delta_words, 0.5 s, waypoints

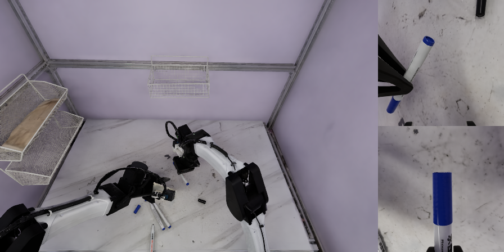R -19 742 418, -30 95 -2, 85 28 44, 12. L -76 726 347, 65 63 41, -15 64 -75, 36. Camera 823, 2 73 68, 100 -2 0

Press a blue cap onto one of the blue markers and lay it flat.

R left 10 down 26 away 40 tipaway 9 cw 23 tipright 13 close 12 L left 38 up 4 near 14 tipnear 20 ccw 20 tipleft 2 open 1
